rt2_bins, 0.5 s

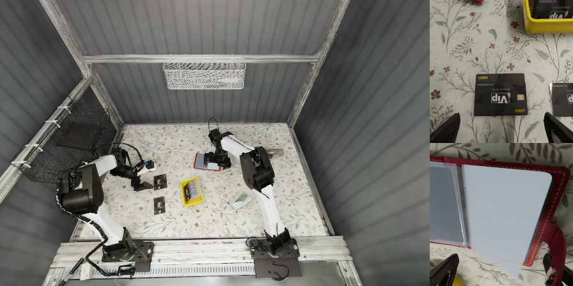R 402 -65 24, -1 22 -98, -2 -97 -22, 95. L 320 265 57, 12 -63 -77, -98 -20 2, 94. Camera -124 -59 886, 63 -1 -78, -2 -100 -1

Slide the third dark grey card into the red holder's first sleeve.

0 130 128 138 135 128 115 1 128 129 113 130 126 128 0
